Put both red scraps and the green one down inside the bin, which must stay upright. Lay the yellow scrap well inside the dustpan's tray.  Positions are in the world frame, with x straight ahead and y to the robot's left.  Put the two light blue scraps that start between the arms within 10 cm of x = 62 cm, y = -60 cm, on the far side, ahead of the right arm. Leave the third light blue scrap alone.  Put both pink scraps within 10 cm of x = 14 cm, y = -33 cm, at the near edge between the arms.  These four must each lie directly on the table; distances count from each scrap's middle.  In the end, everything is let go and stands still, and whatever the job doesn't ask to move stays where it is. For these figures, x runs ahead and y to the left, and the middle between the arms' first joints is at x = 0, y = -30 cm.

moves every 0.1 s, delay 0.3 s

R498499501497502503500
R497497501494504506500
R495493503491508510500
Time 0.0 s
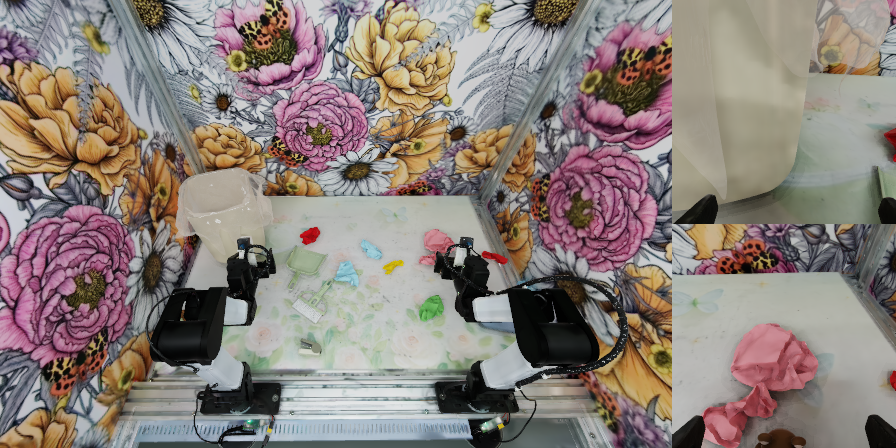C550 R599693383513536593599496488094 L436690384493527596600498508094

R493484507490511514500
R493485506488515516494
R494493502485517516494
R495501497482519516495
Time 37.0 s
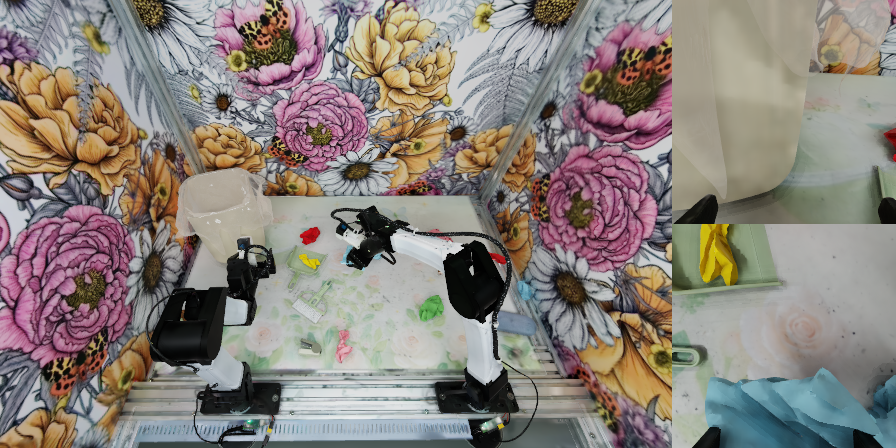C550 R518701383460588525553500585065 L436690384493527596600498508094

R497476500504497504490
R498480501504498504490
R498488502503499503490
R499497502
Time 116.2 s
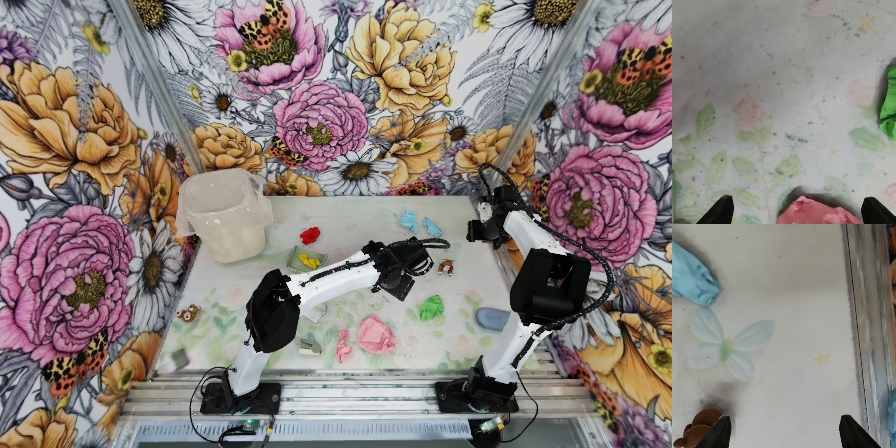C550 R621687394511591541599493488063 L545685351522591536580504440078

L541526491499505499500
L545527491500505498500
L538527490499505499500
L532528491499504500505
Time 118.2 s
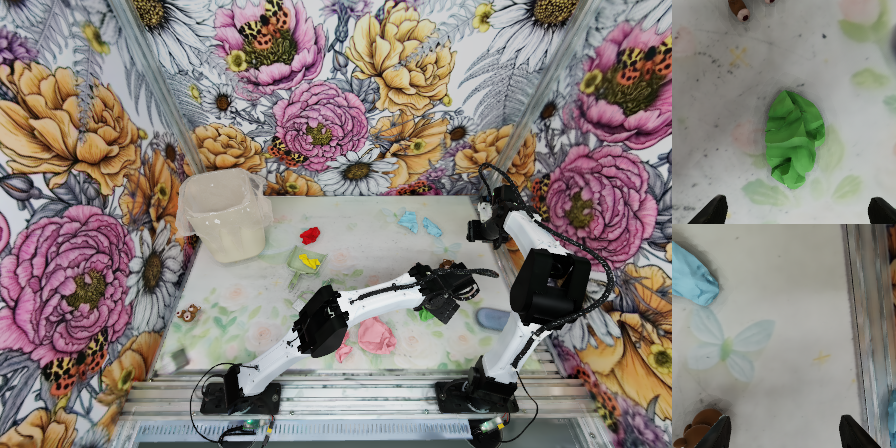C550 R621687394511591541599493488063 L575696342533590529569499428082

L503511500
L502502501
L502495502
L501495502
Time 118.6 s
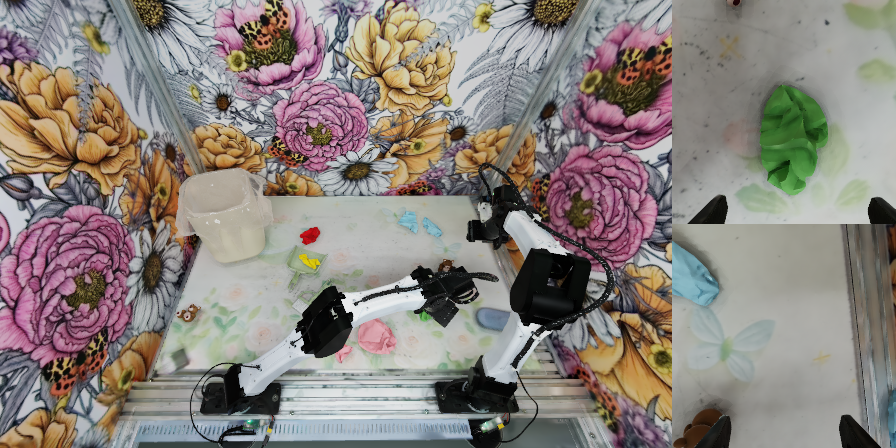C550 R621687394511591541599493488063 L575702341530591528569500427082

L501495502
L501497502
L500497501
L500498500
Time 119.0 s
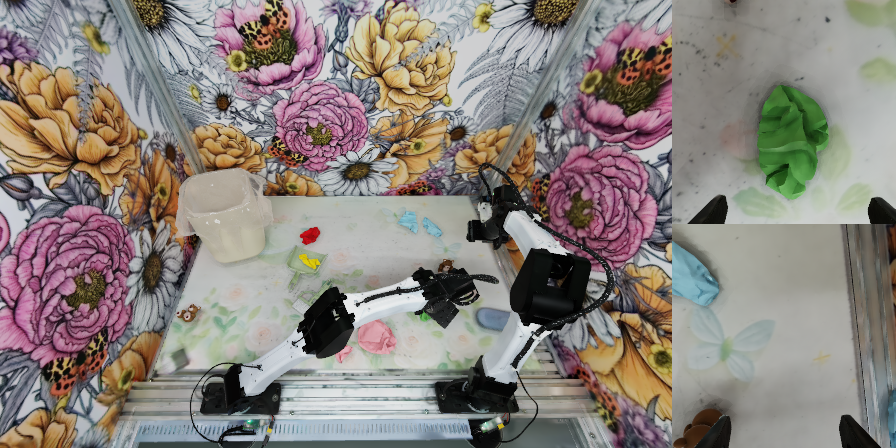C550 R621687394511591541599493488063 L576702341530591529569501428082

L500498500
hold
L500498500
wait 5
L504513504
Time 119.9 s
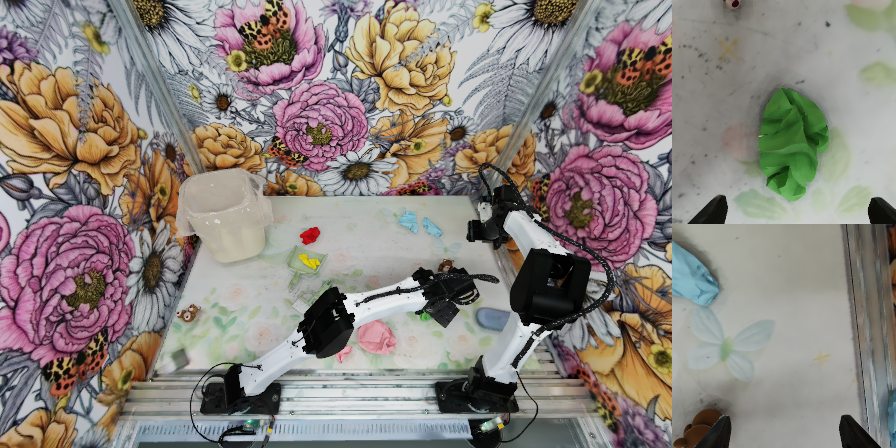C550 R621687394511591541599493488063 L576701342530591530569501428082

L509526508
L509529509
L511541512
L511548513
L512542512
L510536512
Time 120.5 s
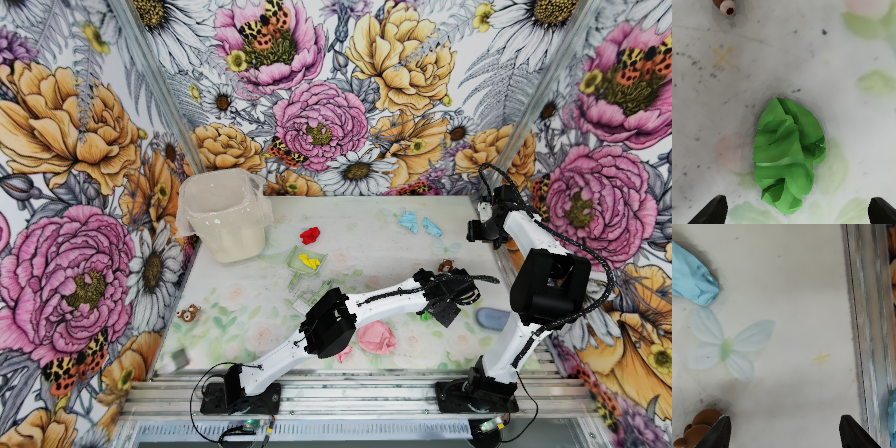C550 R621687394511591541599493488063 L578706342531590530569500428082

L507526511
L506519511
L503515509499500500489
L501514507499500500489
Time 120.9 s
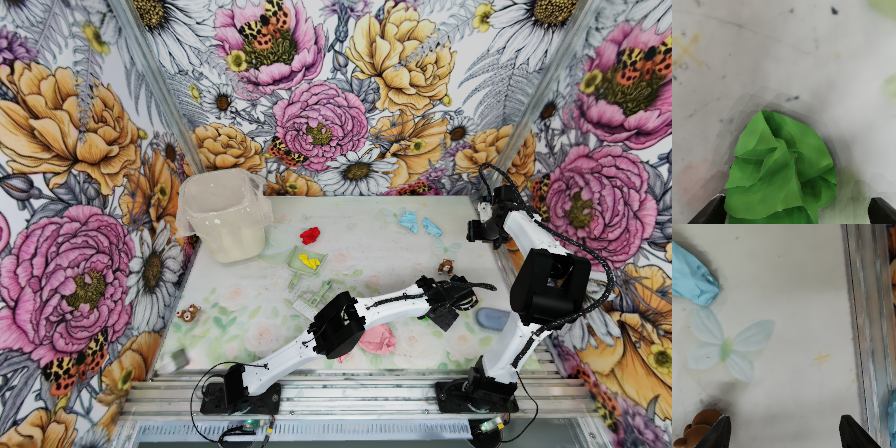C550 R621687394511591541599493488063 L581716344530591530569501428082

L500514506499501501493
L498514505
L498515504
L498515504
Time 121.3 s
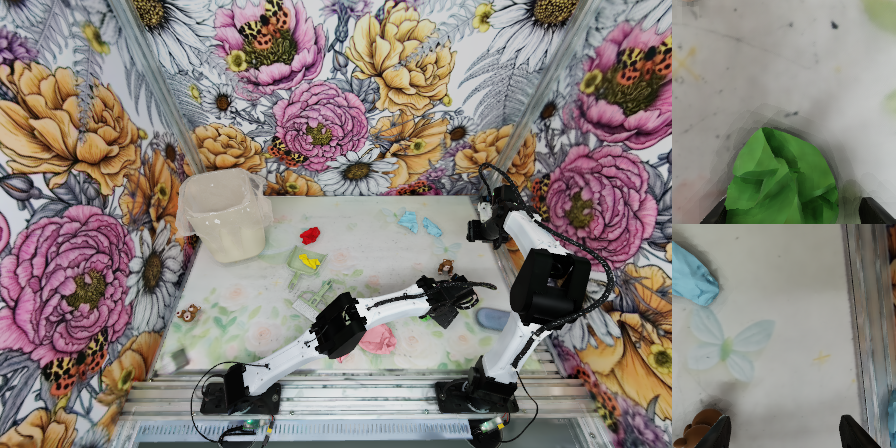C550 R621687394511591541599493488063 L582715345532590531569500428072

L498514504498500501460
L499510502498500501460
L498510499498500501460
L498510497498500502460
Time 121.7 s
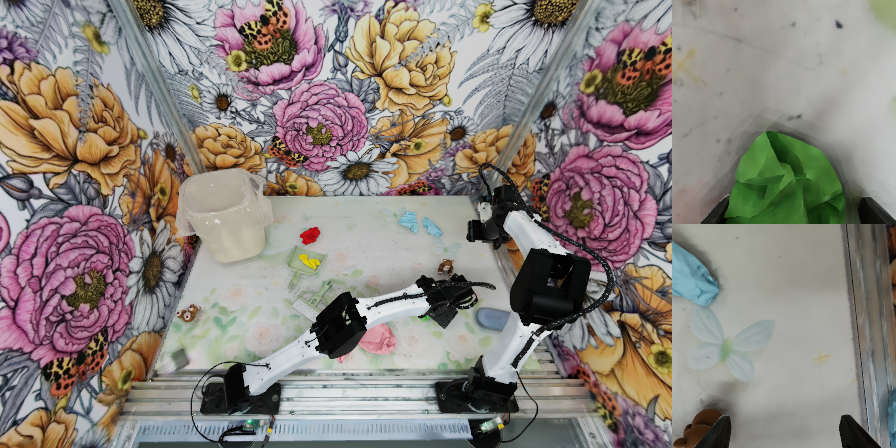C550 R621687394511591541599493488063 L582716346532590531569501427053

L496510497498500503460
L496510497498500503460
L495501497499500502490
L494492496
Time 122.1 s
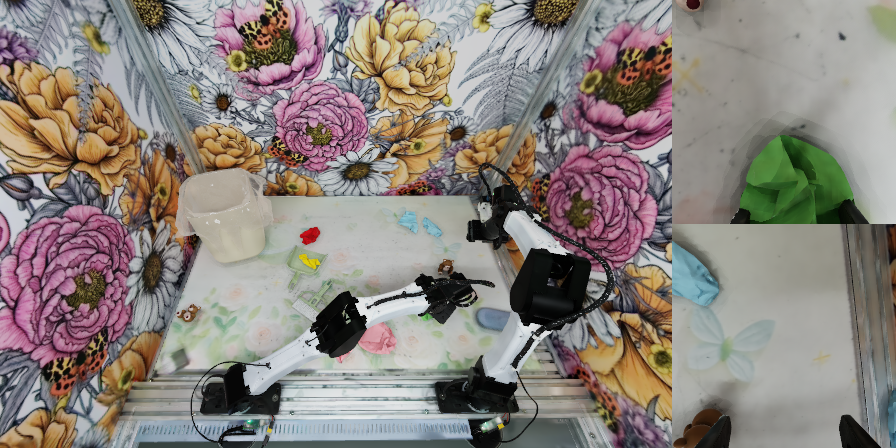C550 R621687394511591541599493488063 L583716347533589531569499428046

L491473497499500501490
L489454498
L478439502
L471426508500500501490
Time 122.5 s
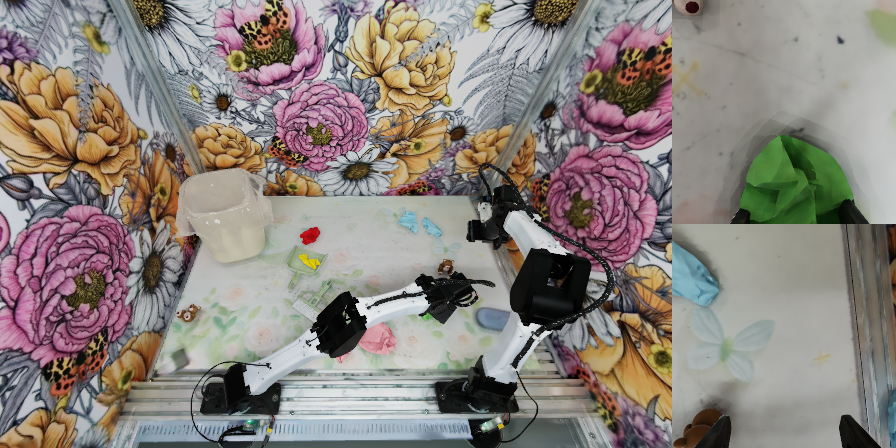C550 R621687394511591541599493488063 L583716347533589530569499427046

L475436508
L484443506
L494453501503500497490
L499459498503501496490
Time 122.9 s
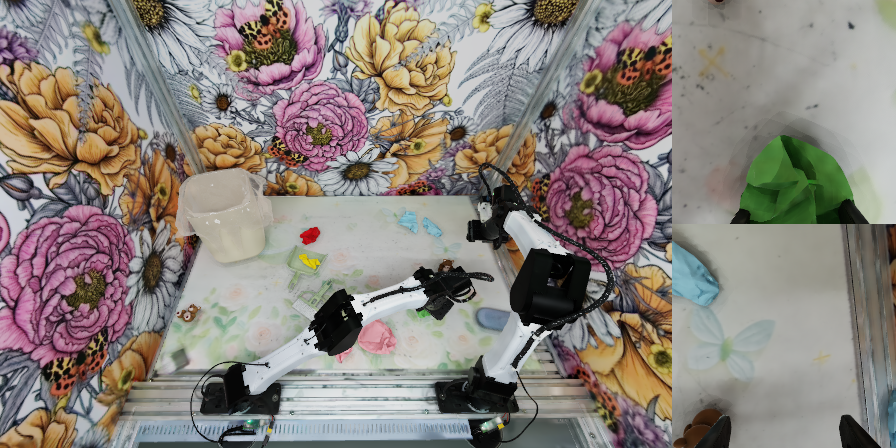C550 R621687394511591541599493488063 L577709348528592527569500428046

L501459498504501495490
L502463498504501495490
L502464499503500495490
L502469499503500495490
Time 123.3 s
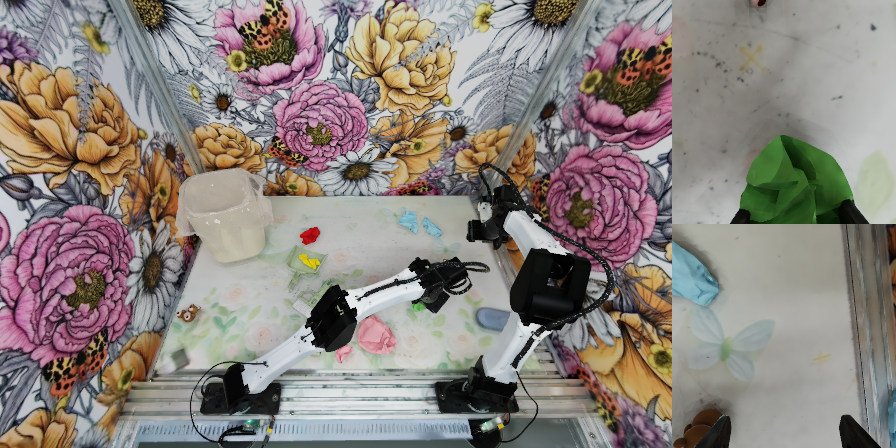C550 R621687394511591541599493488063 L574706350526593527569501428046

L502479499502500497490
L502490499
hold
L500504501
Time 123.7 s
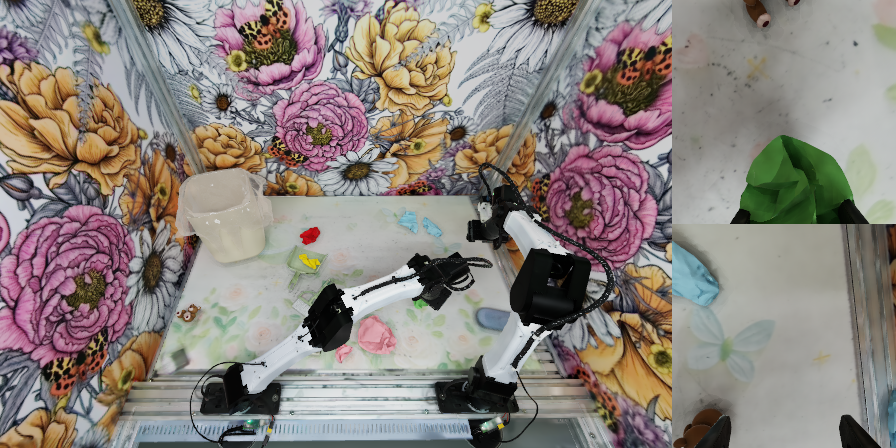C550 R621687394511591541599493488063 L575697350530591528569500428046

L500504502
L501504502
L500505502
L501505502
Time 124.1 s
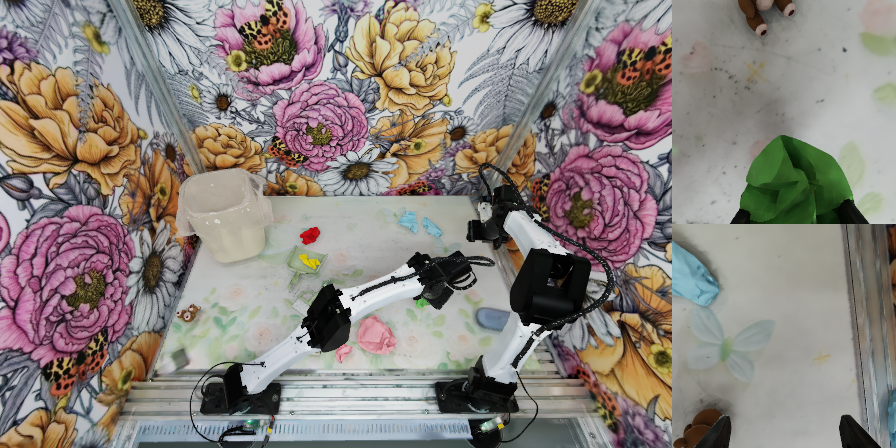C550 R621687394511591541599493488063 L575696349531591529569500427046

L500506501
L500506501
L500507501
L500507501
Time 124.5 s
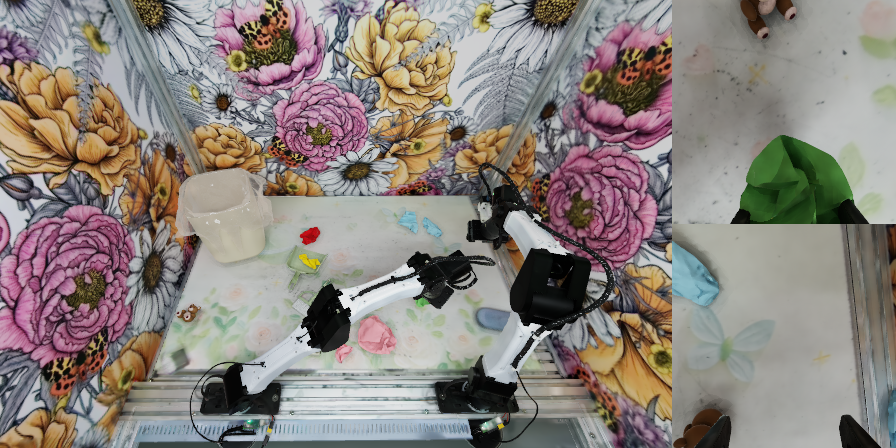C550 R621687394511591541599493488063 L575695349531590529569500427046

L487501506500497501490
L473496510500495502490
L462488513500493502490
L462464521503491497490
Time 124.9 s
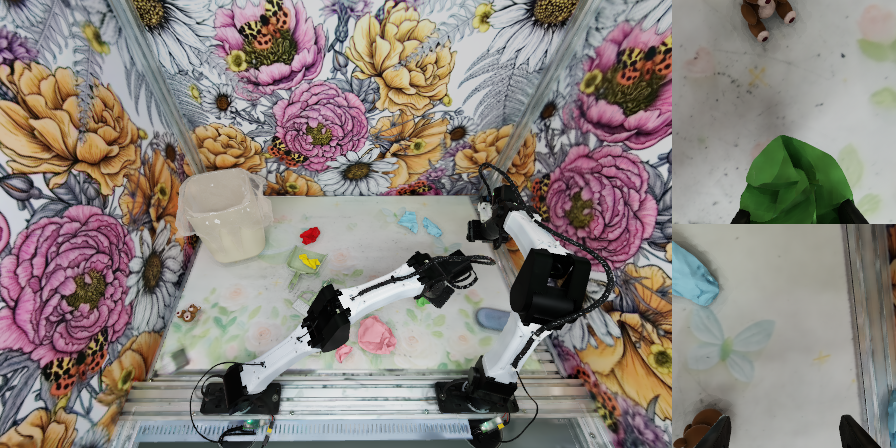C550 R621687394511591541599493488063 L575696349531590529569500428046

L465448526506490492490
L475453521506492492490
L473462516505493494490
L470471515503493496490
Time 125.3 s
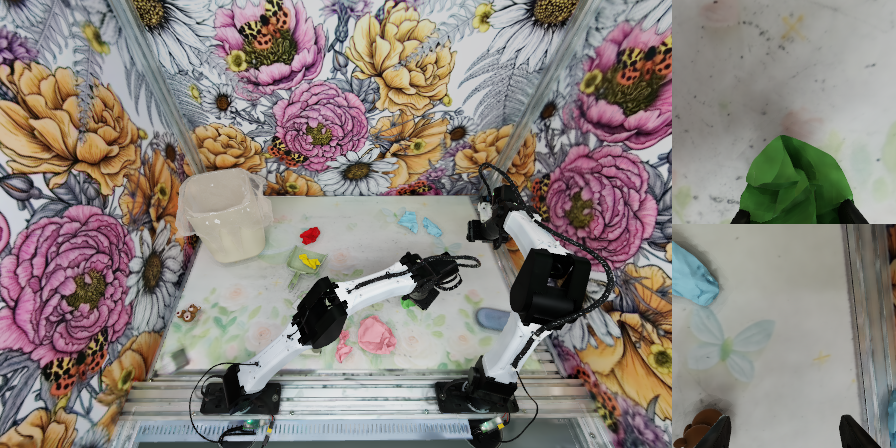C550 R621687394511591541599493488063 L562698352522593529573504432046

L461475514502492498490
L468474514503493498490
L467469516504493497490
L466468514504493497490
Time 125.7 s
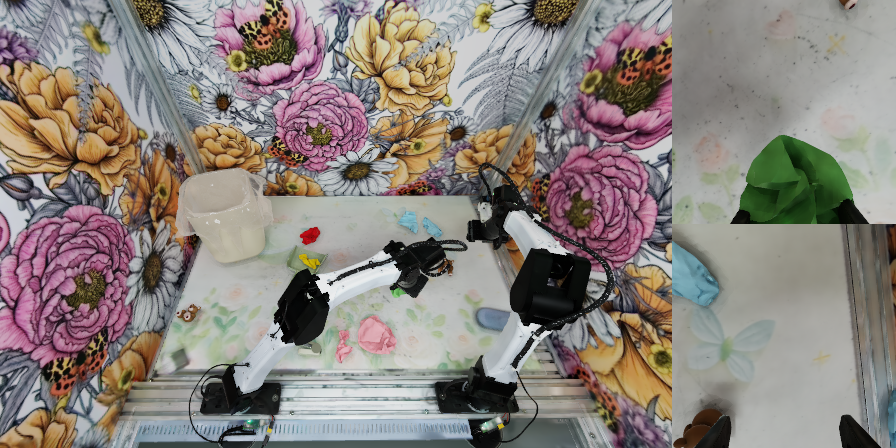C550 R621687394511591541599493488063 L553691356521592532578504437046

L460469513503492498490
L466473513503493498490
L464473513503493498490
L461476510503493499490
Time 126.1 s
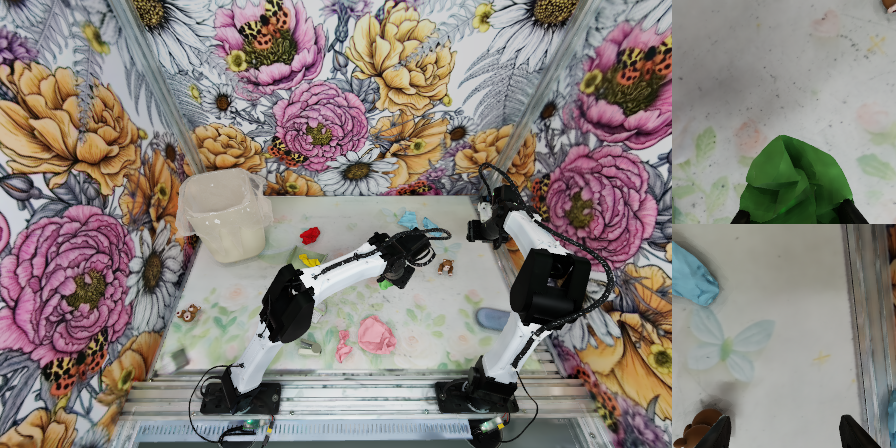C550 R621687394511591541599493488063 L543685361520591536582505443046

L456475511502493500490
L464476510503494499490
L463475510503494499490
L460478508502494500490
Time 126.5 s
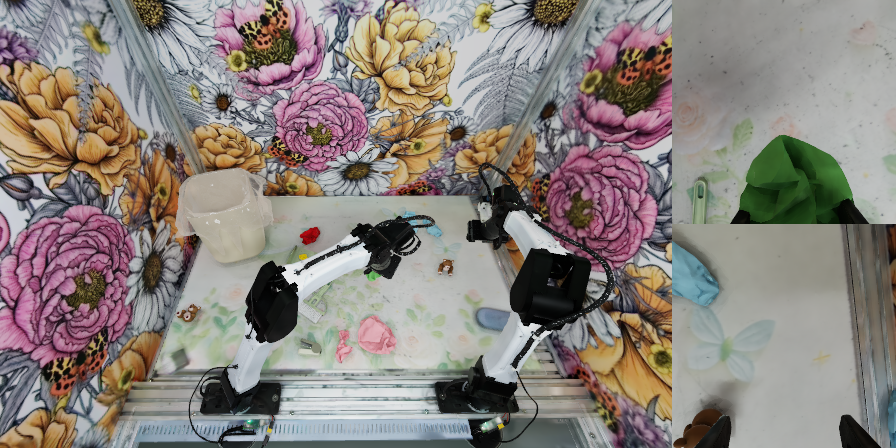C550 R621687394511591541599493488063 L533680365517590539586505449046

L455477509502494501490
L462479507502495501490
L461479506502495501490
L460479506502495501490
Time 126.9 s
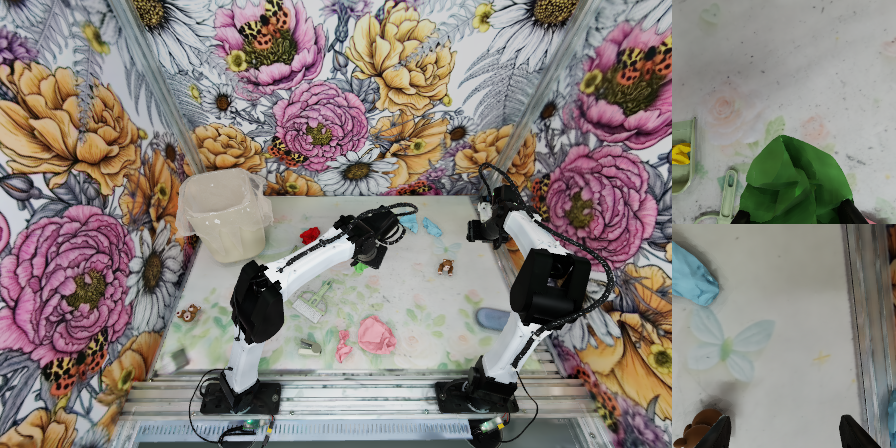C550 R621687394511591541599493488063 L523674370516589542590505456046

L455479507502494501490
L461481505502495501490
L461481505502495501490
L461481504502495501490
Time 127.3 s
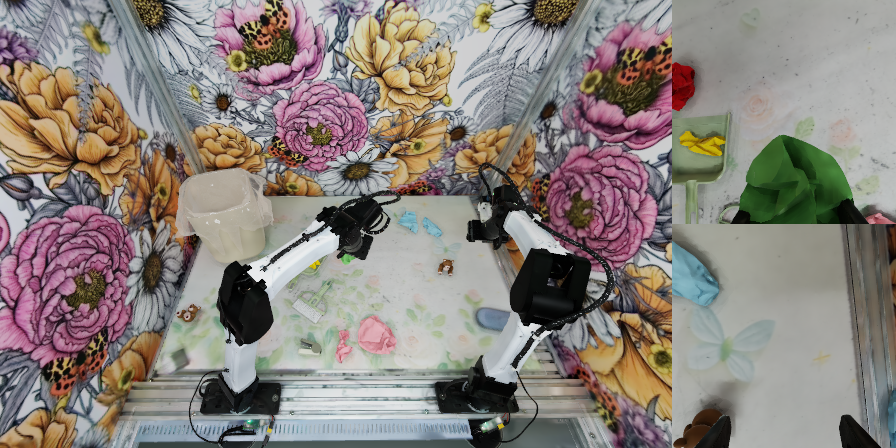C550 R621687394511591541599493488063 L513669375513588545593506463046

L456480506502494501490
L461482504502495501490
L462481504502496501490
L462481504502496501490
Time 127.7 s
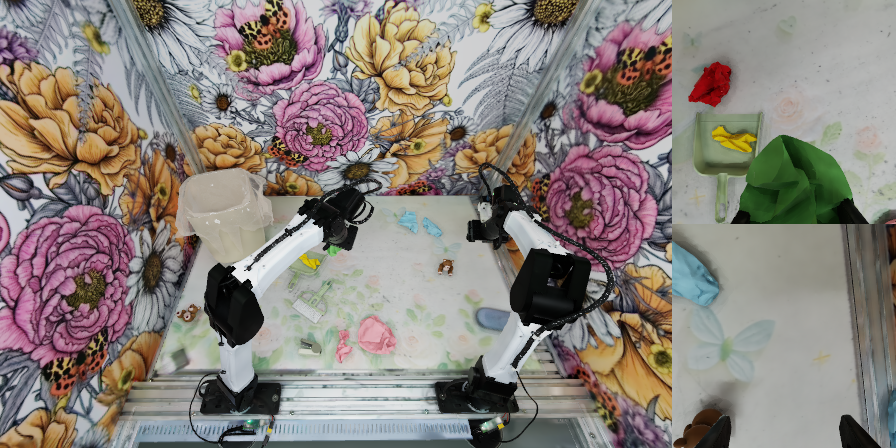C550 R621687394511591541599493488063 L502664379509587548595507469046

L458479506503495501490
L464479504503496500490
L466475504504496499490
L466472505504496498490
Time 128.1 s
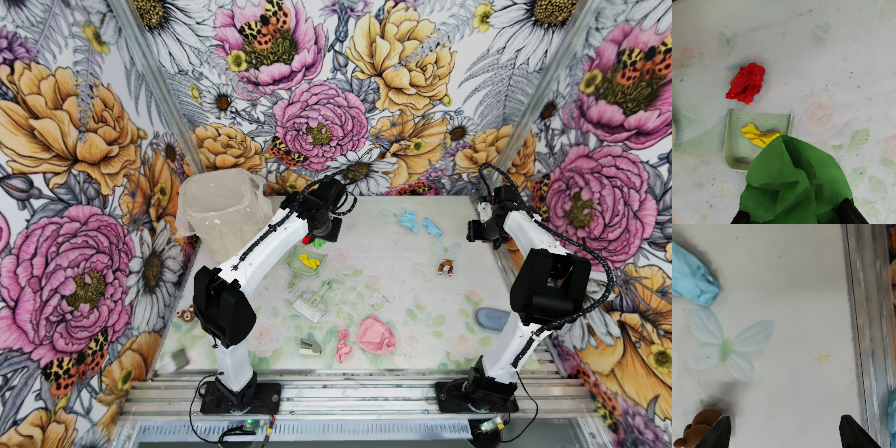C550 R621687394511591541599493488063 L490661383504587549597509476046

L461470508505495498490
L467472506505496498490
L469472504505497498490
L469471504505497498490
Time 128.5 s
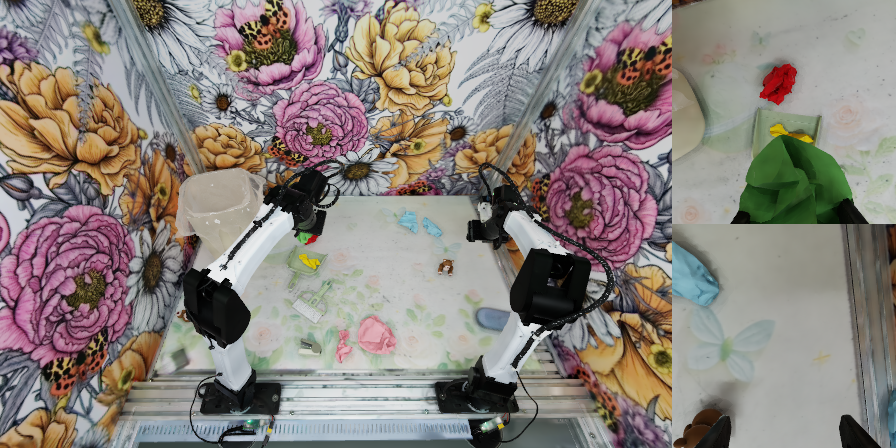C550 R621687394511591541599493488063 L479657386500586551598510484046

L465468507506496497490
L470472505505497497490
L470475505505497497490
L470476505505498498490
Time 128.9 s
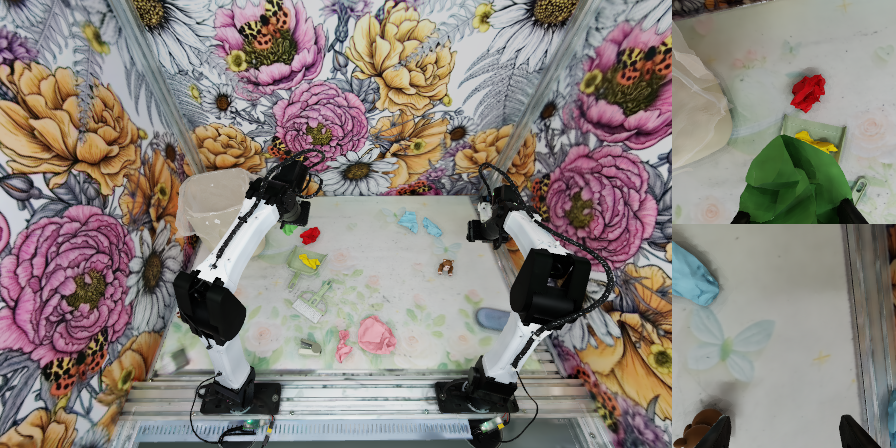C550 R621687394511591541599493488063 L468652390497584554599510491045

L465475508505497498490
L471477506505497498490
L472480508504497498490
L472486509503498498490
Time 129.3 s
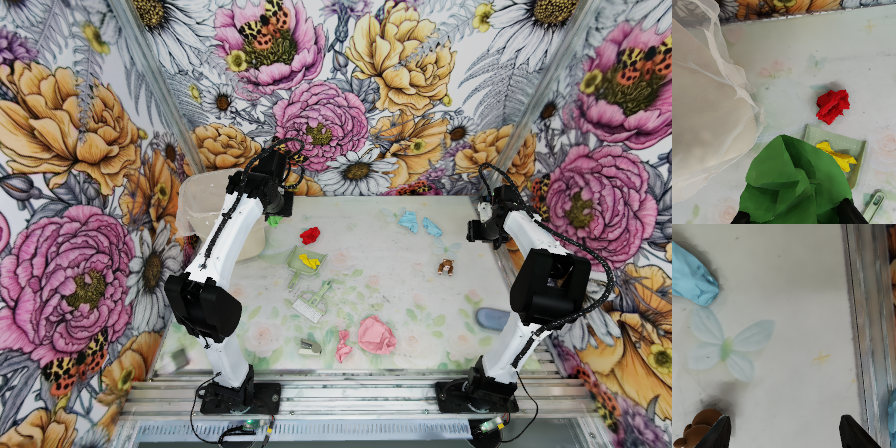C550 R621687394511591541599493488063 L457647393494582557600509498045

L467485512503497498490
L472489510502497498490
L473490511502497498490
L472490511503498498490
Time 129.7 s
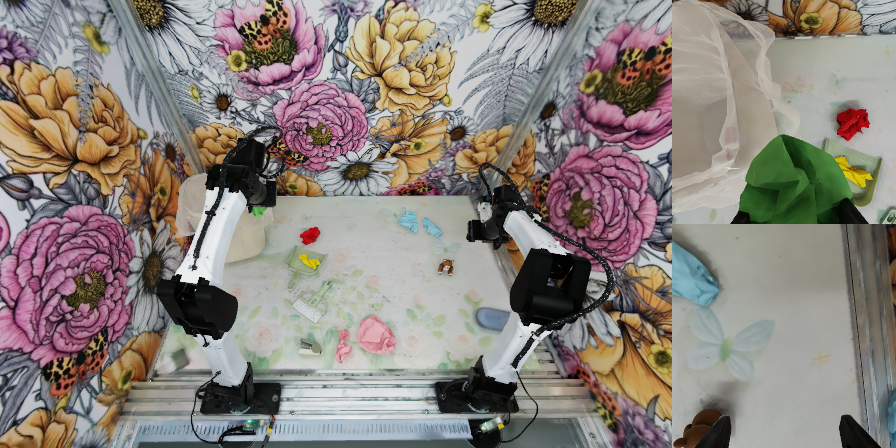C550 R621687394511591541599493488063 L446640397491579560600508505045

L467489513504497497490
L471491510503497498490
L471493511503497497490
L471496513503497497490
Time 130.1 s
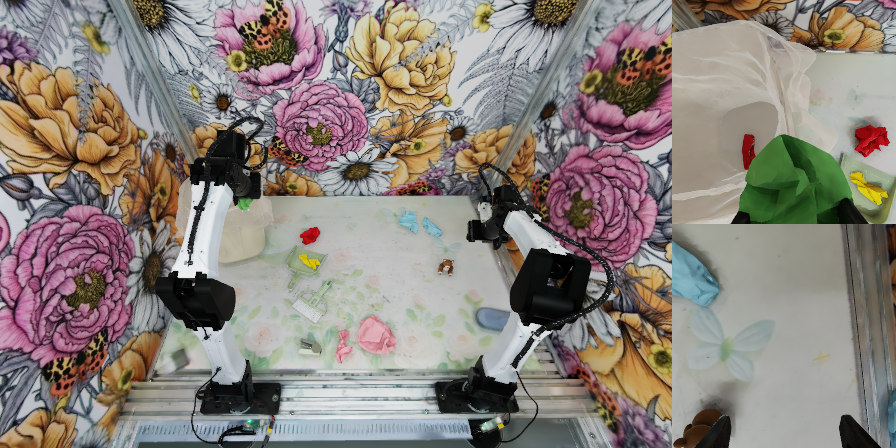C550 R621687394511591541599493488063 L435637400488577562599507511045

L466498515504496497490
L471499512503497497490
L474508512501498497490
L477514514500498497490
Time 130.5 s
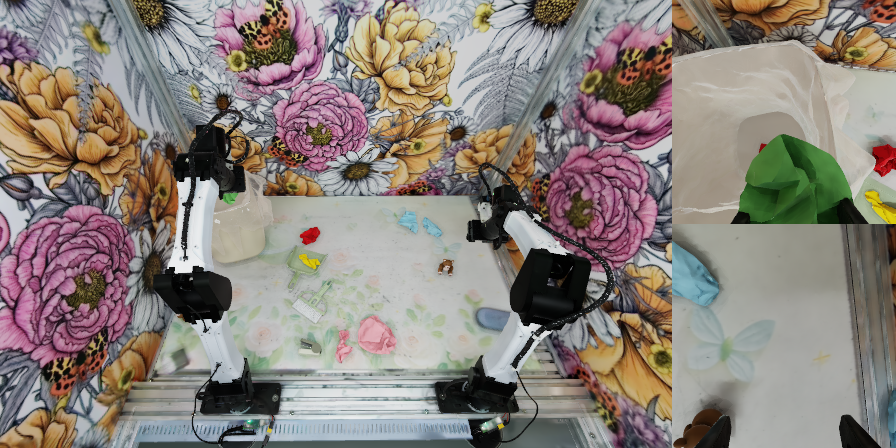C550 R621687394511591541599493488063 L424636404484576563598505519045

L473521516498498496490
L478515514499499497490
L487521511497500497490
L496528506494502496490
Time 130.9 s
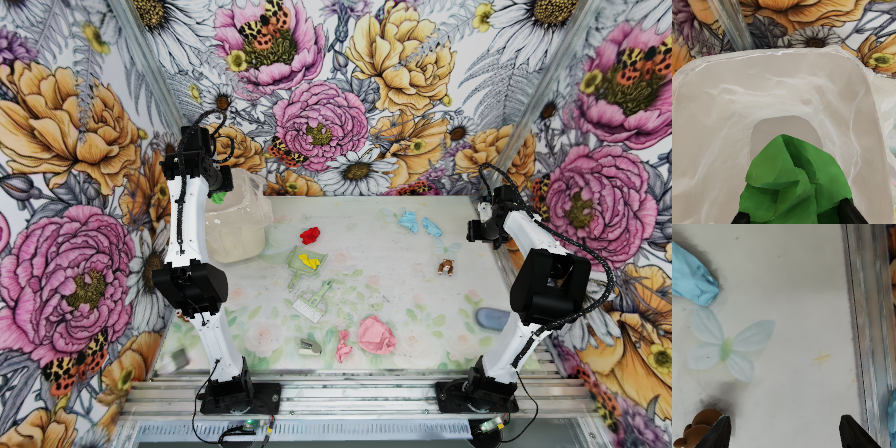C550 R621687394511591541599493488063 L415641407482578560597503524045

L498536506491503496490
L499536505491503496490
L498542504489502496490
L498541501489502495490
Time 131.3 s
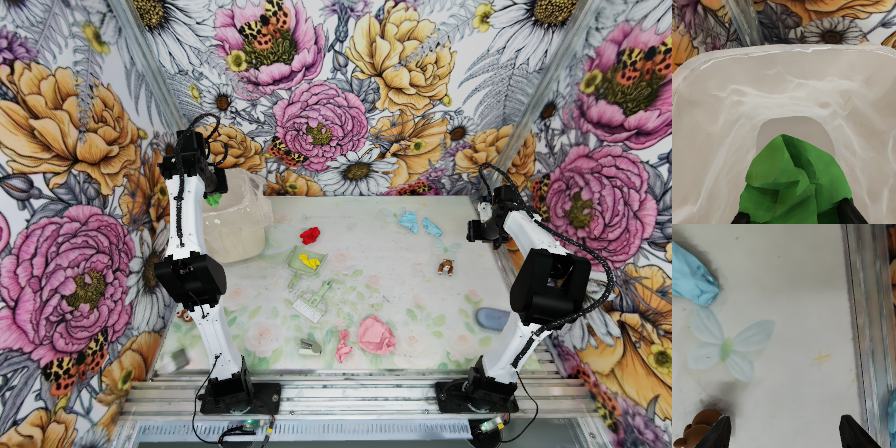C550 R621687394511591541599493488063 L410648410483581556596503526045

L499543501488501495490
L499537500489501495490
L500538498488501495490
L501537495487501495490
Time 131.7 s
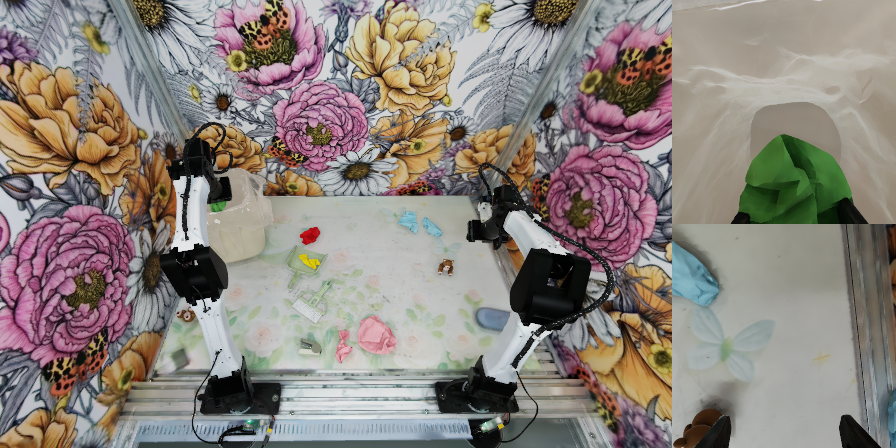C550 R621687394511591541599493488063 L410661411485587546597503525045

L502540493486501494490
L502533493488501495490
L504536489486501494490
L505537485485501494490
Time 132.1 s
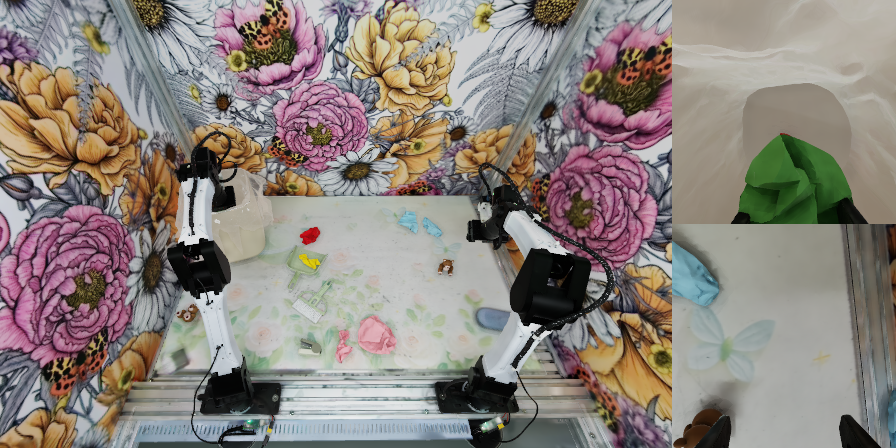C550 R621687394511591541599493488063 L410673412488593535597503525045

L507541483484501493490
L510545481482501493490
L512544481483501493490
L513539482484500494490
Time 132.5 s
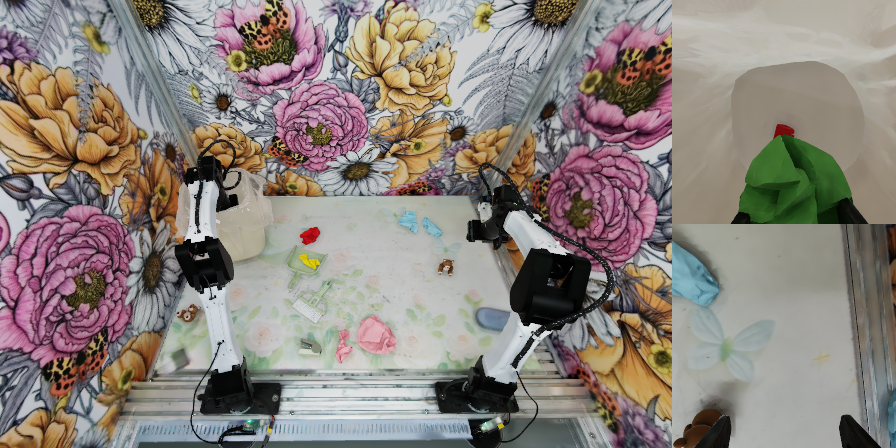C550 R621687394511591541599493488063 L410684410491597522597503524045

L511525486489500495490
L511521488492500495490
L512520492494500496490
L512522493495500496490
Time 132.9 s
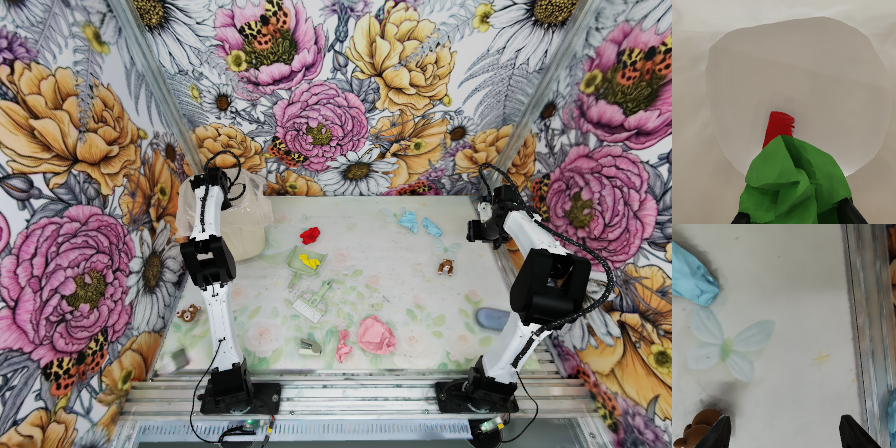C550 R621687394511591541599493488063 L411696406494599509597503524045

L511515496497500497490
L510511499500500497490
L508507501
L507506501502500498490
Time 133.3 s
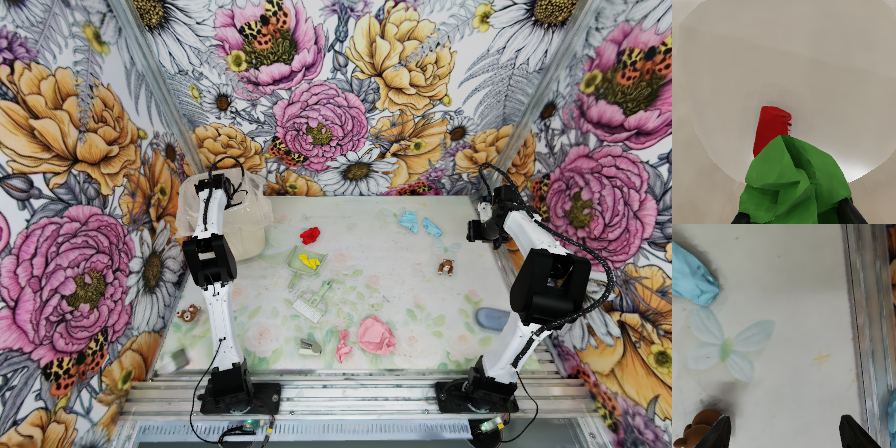C550 R621687394511591541599493488063 L412702404496600504597503524045

L507500502504500498490
L507500502505500498490
L507493502505500498490
L507489503505500498521
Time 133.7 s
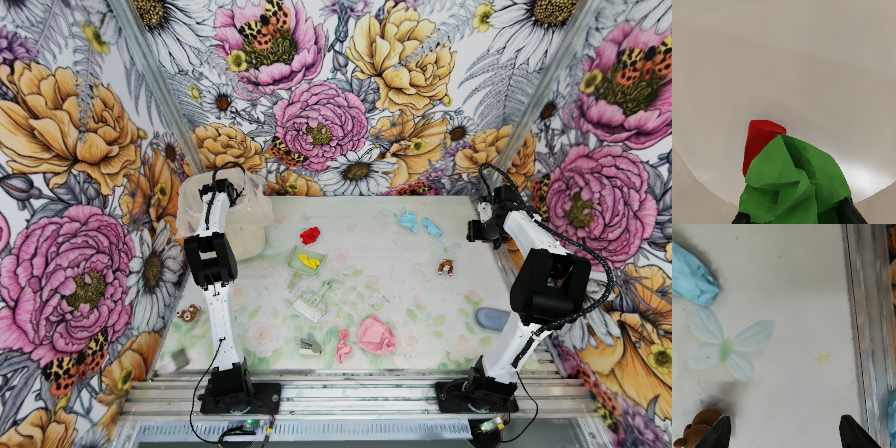C550 R621687394511591541599493488063 L413708405496600503597503524045

L507489502503500498522
L508489498502500498519
L508489497
L508489497
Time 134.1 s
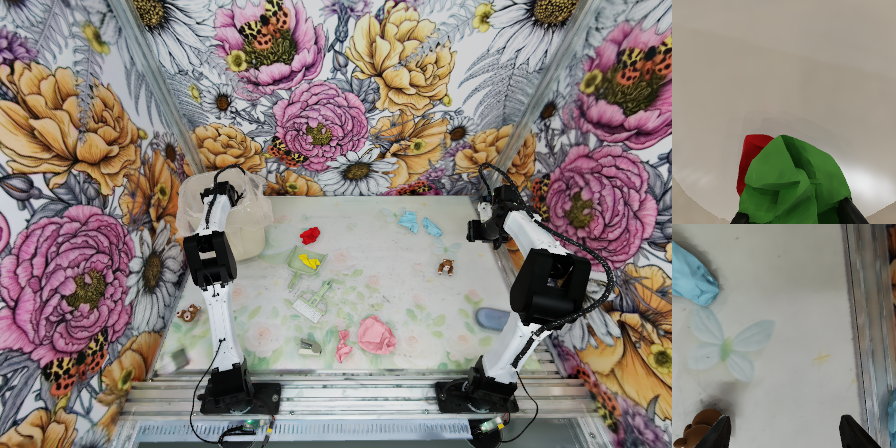C550 R621687394511591541599493488063 L413709406495600507597503524065

L507490498
L505492498
L502495498
L500498498
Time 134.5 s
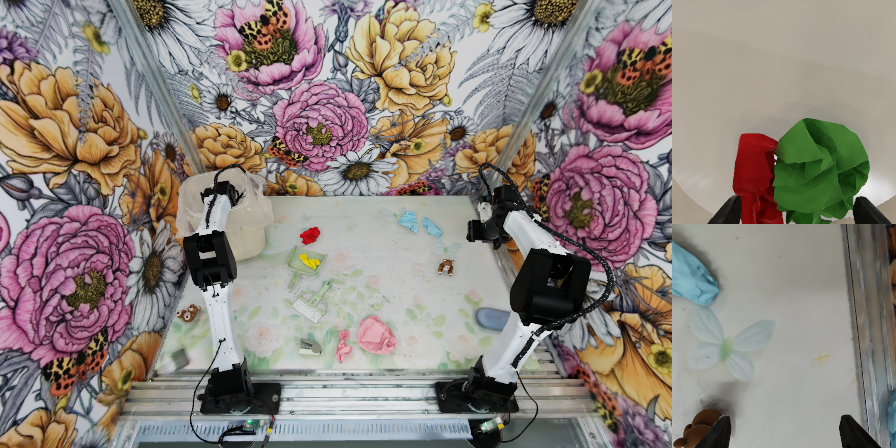C550 R621687394511591541599493488063 L414708406496600507597502523065

L499500498
L499501498
L499501498
L499501498
